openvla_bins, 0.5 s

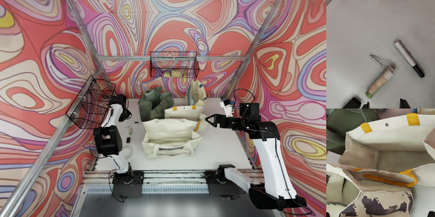R 281 65 647, -54 -4 84, 84 12 54, 92. L -306 80 898, -21 44 87, 67 -58 46, 26. Camera 893, -1 -63 -77

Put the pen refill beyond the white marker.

128 128 128 128 128 128 255 122 149 158 124 87 67 56
